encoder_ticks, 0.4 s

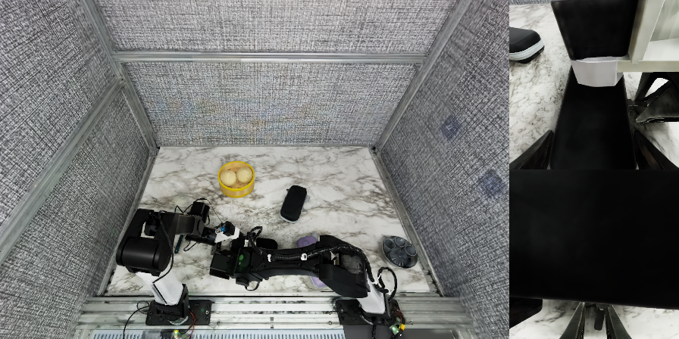R joints 78 123 87 -51 20 85, 139 84 15, 35 -2 -93, -11 -99 -2, 19. L joints -8 99 36 -22 64 85, 211 123 38, -9 -89 -44, -99 11 -1, 77. Camera -121 68 877, 64 -1 -77, 0 -100 0
2938,3442,3039,1467,2278,3010,19,1959,3176,2452,1798,2773,3020,77

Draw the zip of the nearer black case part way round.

2957,3393,3079,1362,2275,3013,20,1958,3179,2460,1773,2759,3028,92
